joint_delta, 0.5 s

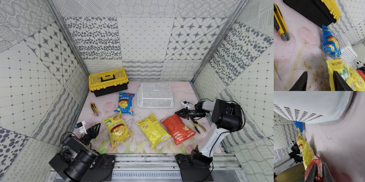R joints -24 118 63 -56 -65 -23, 322 -273 48, 20 89 -41, -10 -40 -91, 9. L joints 60 72 5 7 75 11, 216 352 74, 90 -38 -22, -11 -68 73, 48. Camera -41 61 799, 63 0 -78, 0 -100 0

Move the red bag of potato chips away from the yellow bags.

R499428523424499513495 L500500500500500500501
